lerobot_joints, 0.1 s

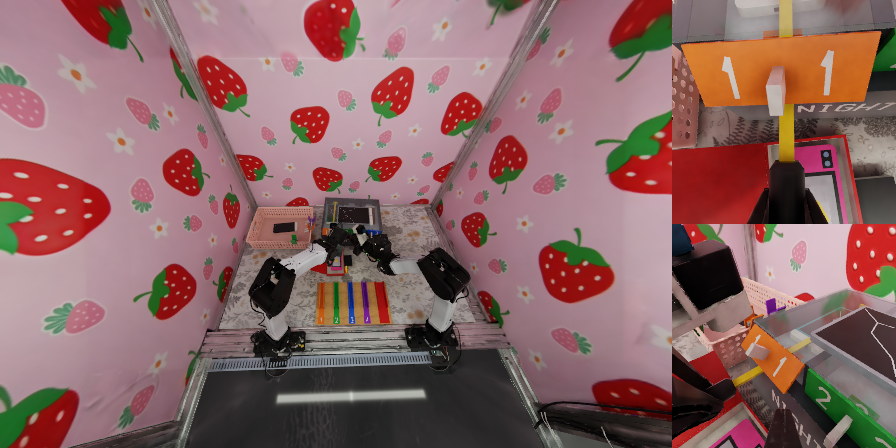R joints 34 109 49 50 -14 -3, 409 7 147, 68 72 -16, 73 -69 0, 0. L joints -37 102 71 -26 -21 -23, 384 96 102, 62 0 -79, -10 -99 -8, 20. Camera -119 87 893, 63 -2 -77, -3 -100 0
{"right_j1.pos": 34.0, "right_j2.pos": 109.2, "right_j3.pos": 48.9, "right_j4.pos": 50.4, "right_j5.pos": -13.7, "right_j6.pos": -2.7, "right_grip.pos": 0, "left_j1.pos": -36.9, "left_j2.pos": 102.0, "left_j3.pos": 70.6, "left_j4.pos": -26.0, "left_j5.pos": -21.3, "left_j6.pos": -23.3, "left_grip.pos": 21}

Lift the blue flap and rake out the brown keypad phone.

{"right_j1.pos": 33.9, "right_j2.pos": 109.3, "right_j3.pos": 48.9, "right_j4.pos": 50.4, "right_j5.pos": -13.4, "right_j6.pos": -2.7, "right_grip.pos": 0, "left_j1.pos": -36.8, "left_j2.pos": 101.6, "left_j3.pos": 70.7, "left_j4.pos": -24.2, "left_j5.pos": -21.9, "left_j6.pos": -23.5, "left_grip.pos": 0}
